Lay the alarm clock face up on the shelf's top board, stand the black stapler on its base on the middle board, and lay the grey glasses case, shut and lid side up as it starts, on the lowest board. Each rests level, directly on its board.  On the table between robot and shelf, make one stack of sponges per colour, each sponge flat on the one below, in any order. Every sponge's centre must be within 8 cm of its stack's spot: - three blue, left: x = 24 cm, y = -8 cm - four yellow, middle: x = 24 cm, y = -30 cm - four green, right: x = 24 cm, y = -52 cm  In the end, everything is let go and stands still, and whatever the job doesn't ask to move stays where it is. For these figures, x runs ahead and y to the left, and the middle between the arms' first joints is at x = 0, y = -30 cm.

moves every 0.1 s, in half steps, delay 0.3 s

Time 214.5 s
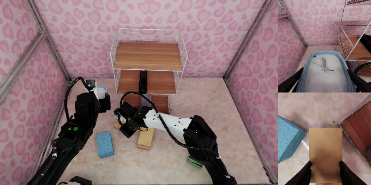C550 R481706355468592523563502578056 L451644368497533594600502503088

R524452488508528500490 L525434474502492500490
R524452490507528503490 L528436479500494500490
R525452492509530502490 L529440483500494500490
R525454492509528502490 L524446486500494500490
R527454492509528502490 L527444492500494500490
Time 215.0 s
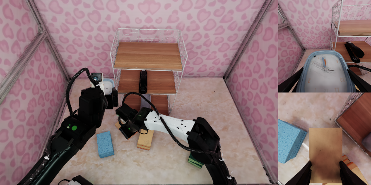C550 R483703352472592527573502569056 L462629363501529596600501499088

R530458489509530502490 L530442495500494500490
R529460493509526502490 L524452499500494500490
R531460493509528502490 L527452502500496500490
R531460493509530502490 L530454505500496500490
R537462492508534500490 L542446513502498500490
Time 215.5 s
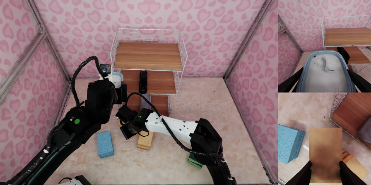C550 R485700350476592531582502558056 L472617362505528596600501495088

R539462489508536500490 L545448516502500498490
R540464489508538500490 L538458524
R543466490508538500490 L533462527500498500490
R543468490511538502490 L530470532500500500490
R543468490511536502490 L528476535
